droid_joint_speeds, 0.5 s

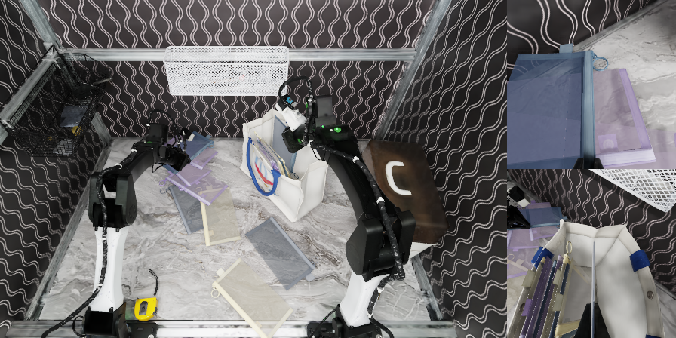R joints 12 105 106 -39 -13 -21, 497 -158 285, 70 38 -61, 57 -80 16, 2. L joints -4 144 119 -31 21 28, 604 204 33, 50 -38 -78, -62 -79 -1, 11. Camera -129 -55 885, 63 0 -78, 0 -100 0

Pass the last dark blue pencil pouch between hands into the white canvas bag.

[0.03, 0.09, -0.13, 0.10, 0.06, -0.01, 0.73, 0.01, -0.09, 0.16, -0.25, 0.00, 0.01, 1.00]
